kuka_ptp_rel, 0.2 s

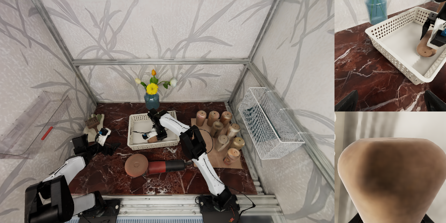R joints 37 142 123 -65 -2 -75, 402 3 30, 7 10 -99, 92 37 11, 57. L joints 17 75 30 1 46 33, 328 274 127, 68 -55 -48, -62 -78 1, 95. Camera -91 -45 878, 64 -1 -76, -4 -100 -1

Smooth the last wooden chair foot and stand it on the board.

R: PTP_REL {A1 0.03, A2 2.44, A3 10.88, A4 -8.95, A5 -0.01, A6 0.03}
R: GRIP(16.8)
L: GRIP(94.8)
